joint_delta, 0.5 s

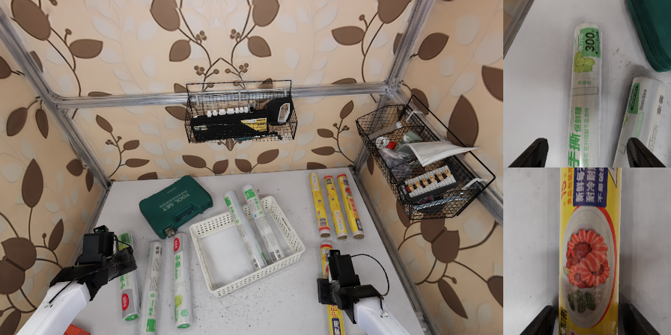R joints 3 61 21 -28 6 9, 215 -307 17, 39 -7 -92, -13 -99 1, 61. L joints -1 70 45 -33 -11 -17, 308 343 119, 53 20 -83, 36 -93 0, 70. Camera -55 -57 869, 70 -3 -72, -7 -100 -2

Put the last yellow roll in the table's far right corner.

R501500504500501501499 L500500500500500500501
